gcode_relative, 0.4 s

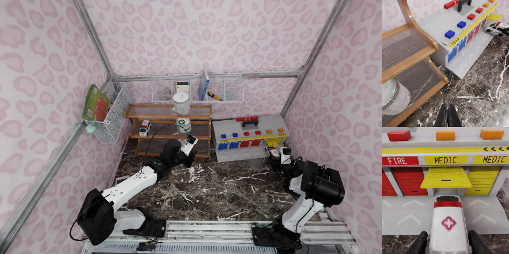R 398 -392 65, 94 16 -29, 17 -99 -1, 43. L 315 75 206, 64 -59 -49, -67 -74 1, 0. Camera -133 25 898, 66 9 -74, 8 -100 -5

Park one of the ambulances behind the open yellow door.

T1 G91 G1 X8.0 Y0.7 Z-3.2 A-0.6 B-0.8 C0.0 S0.0
